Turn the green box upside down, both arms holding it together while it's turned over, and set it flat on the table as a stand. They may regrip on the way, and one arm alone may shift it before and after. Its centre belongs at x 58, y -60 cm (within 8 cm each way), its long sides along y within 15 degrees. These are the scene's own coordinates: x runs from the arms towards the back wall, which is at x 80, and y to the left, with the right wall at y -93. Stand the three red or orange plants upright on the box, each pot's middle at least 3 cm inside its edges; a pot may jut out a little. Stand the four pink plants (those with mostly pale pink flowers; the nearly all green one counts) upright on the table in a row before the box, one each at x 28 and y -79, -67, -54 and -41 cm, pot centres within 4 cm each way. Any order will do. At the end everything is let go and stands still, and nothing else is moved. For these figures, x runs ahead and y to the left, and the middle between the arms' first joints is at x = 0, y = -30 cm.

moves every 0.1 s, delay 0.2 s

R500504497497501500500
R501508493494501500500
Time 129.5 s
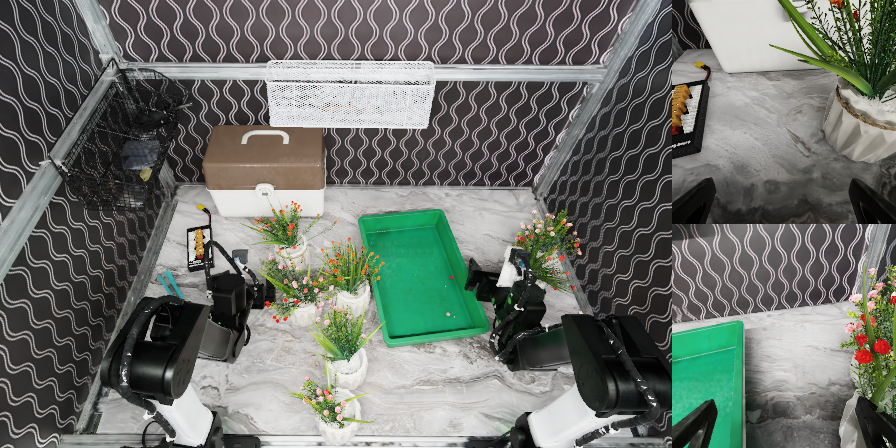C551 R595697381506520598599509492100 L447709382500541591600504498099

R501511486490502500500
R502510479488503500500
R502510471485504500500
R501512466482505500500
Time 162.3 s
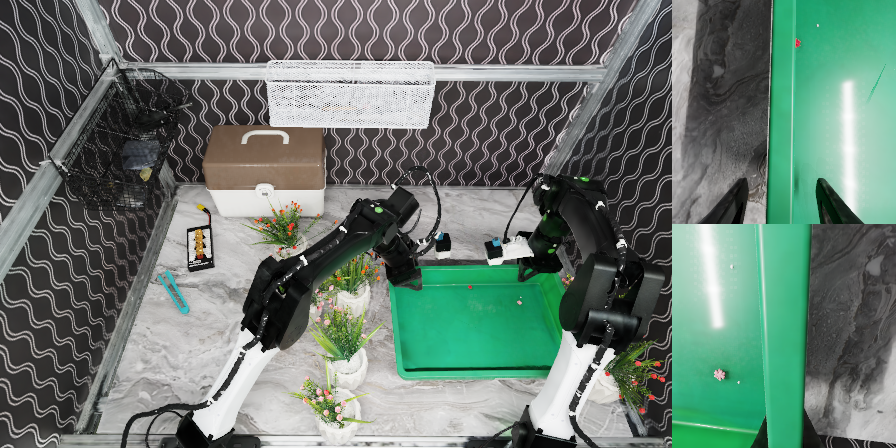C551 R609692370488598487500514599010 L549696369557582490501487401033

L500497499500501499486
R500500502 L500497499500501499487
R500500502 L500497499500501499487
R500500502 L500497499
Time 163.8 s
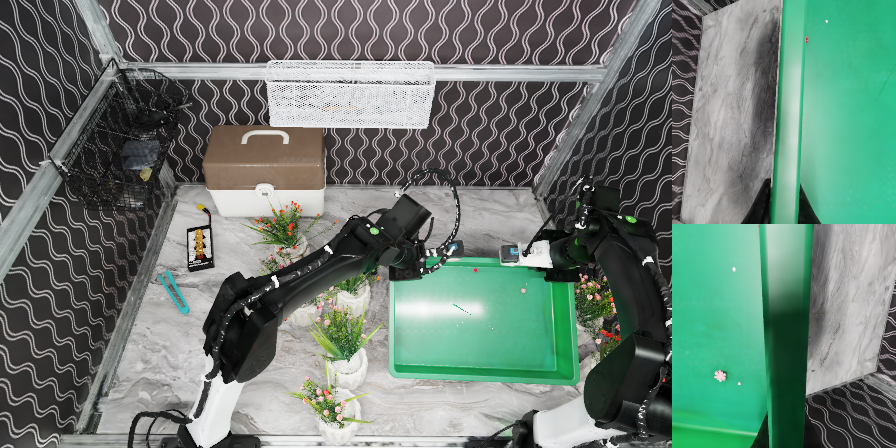C551 R608673367487587548503452588010 L548676371555572543501550414014

R502431524559497496490 L503428508557500496490
R502436523556498496490 L502435506552501495490
R502439522553498496490 L501440504547501495490
R502444520550498495490 L501448501542502495490
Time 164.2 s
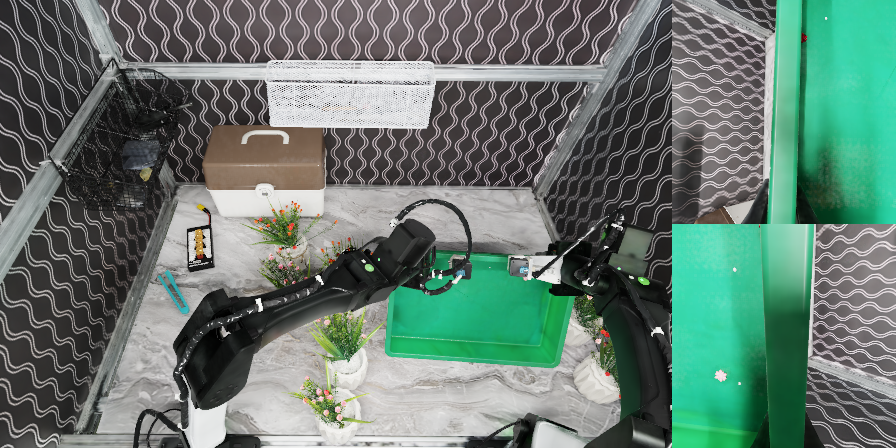C551 R608666367487560579504420560010 L548667372554547570499583445013

R503445518548499494490 L501452498539502494490
R502445515546499493490 L501456496536502494490
R502444512545499493490 L502459494534503494490
R504447509543501493490 L503463493532504495490
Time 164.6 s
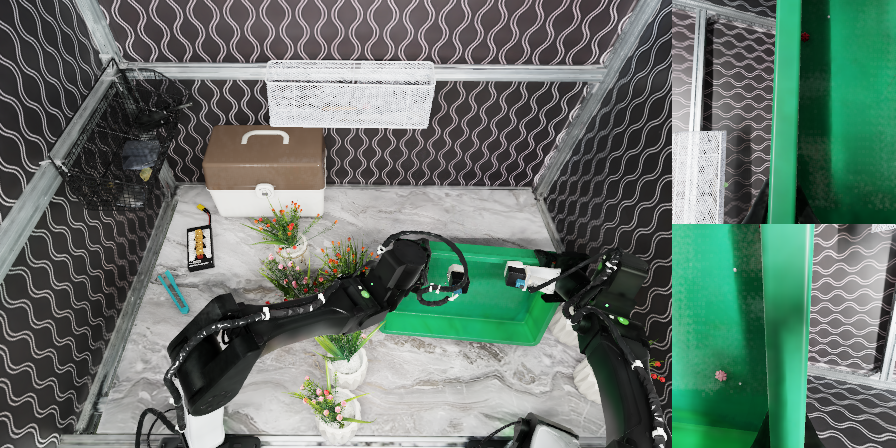C551 R607666369486536592505407537010 L547665373554526581497596471013

R506455506540502493490 L504471492529504495490
R508461504537504494490 L506478491526504496490
R508467502534505495490 L506483490524504497490
R508472500530506496490 L506488489521505499490
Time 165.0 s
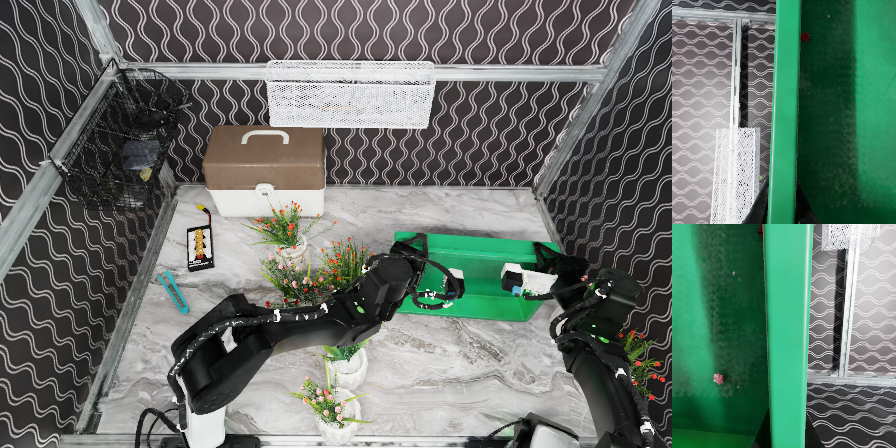C551 R606663371483511598503401511011 L546662375553505584499600495013

R508478498527506497490 L506492489519505500490
R510483498522507498490 L507496489515505501490
R511488498518508498490 L507499489513505502490
R510492497513508499490 L507501489509506503490
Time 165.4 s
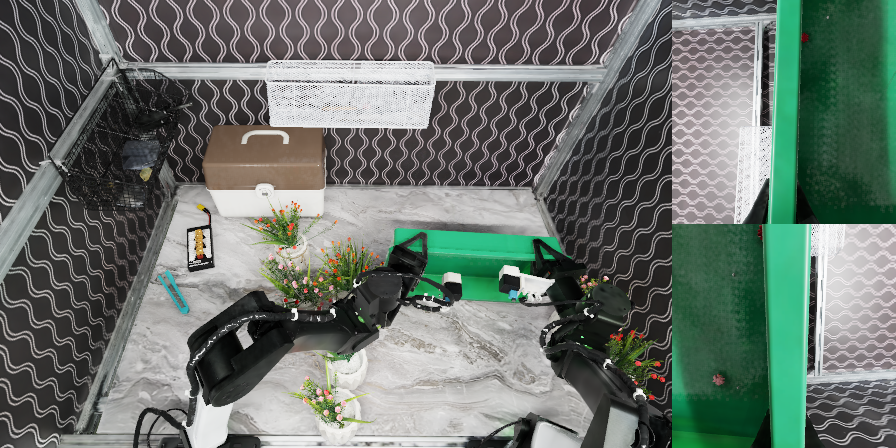C551 R606662372481493598502400494011 L546661375553491584500599511013

R510496497510508500490 L507503489506506503490
R511496497508508500490 L507503489504506503490
R511496498506508500490 L507503490503506503490
R511496498505508500490 L507503490502506503540
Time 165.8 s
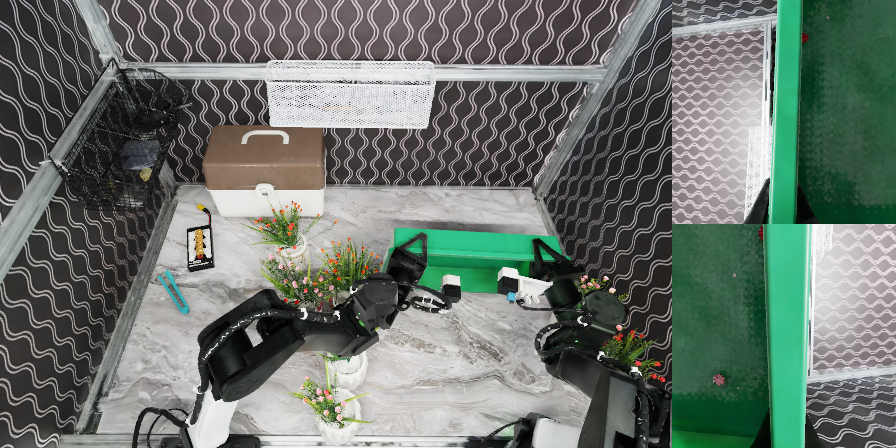C551 R606662372481487597502401487011 L546661375553486584501599516012

R511496498505508501490 L507503490502506503540
R511495498505508502490 L506502491501505502540
R512494498505509504490 L502497493501503498540
R512494498505508503490 L501494495500502496540
